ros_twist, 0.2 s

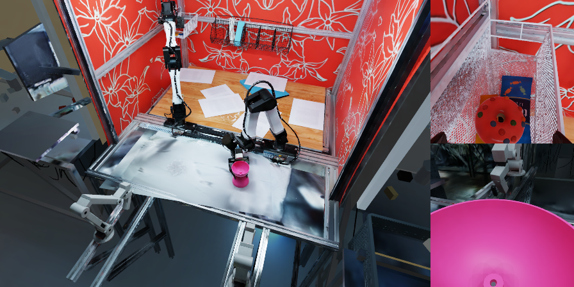R -307 -161 57, -91 -40 -14, -39 92 -8, 52. L 478 508 441, 91 20 -36, 22 -98 1, 85. Camera -1101 -305 1031, 68 24 -69, 33 -95 0

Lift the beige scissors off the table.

right_twist: {linear: {x: 0.021, y: 0.057, z: 0.096}, angular: {x: 0.02, y: 0.00, z: -0.26}}
right_gripper: {position: 0.011}
left_twist: {linear: {x: -0.161, y: -0.045, z: -0.064}, angular: {x: -0.04, y: 0.28, z: 0.00}}
left_gripper: {position: 0.085}
